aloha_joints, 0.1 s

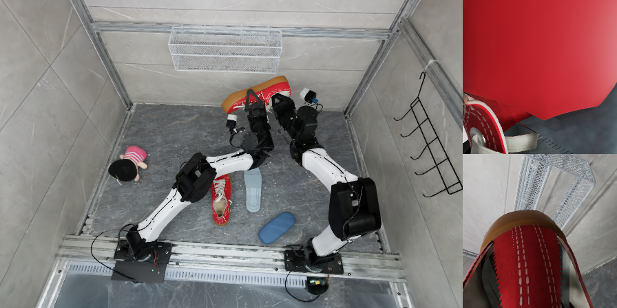R joints 15 91 61 35 -11 70, 481 -141 340, 90 44 8, 22 -28 -93, 15. L joints -51 147 118 77 -60 -63, 486 -62 324, 88 29 38, -44 18 88, 86. Camera -174 -27 938, 56 3 -83, 6 -100 0
[-0.889, 2.568, 2.068, 1.352, -1.047, -1.096, 0.91, 0.266, 1.590, 1.064, 0.603, -0.190, 1.224, 0.17]

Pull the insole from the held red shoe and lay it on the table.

[-0.889, 2.568, 2.068, 1.350, -1.047, -1.096, 0.48, 0.279, 1.555, 1.102, 0.474, -0.146, 1.210, 0.17]
